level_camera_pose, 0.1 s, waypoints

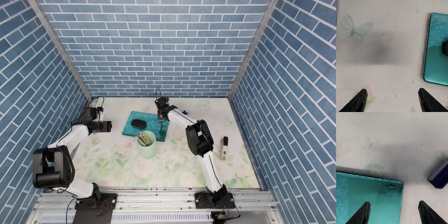R -6 808 640, 2 80 60, 100 -1 -2, 70. L -399 773 521, -1 82 57, 100 0 1, 74. Camera 886, 0 77 64, 100 -1 0
R499702410502580560600499498070 L400693380499582557600500501074

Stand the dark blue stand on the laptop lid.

R513698413529571564591500459065 L400693380499582557600500502074
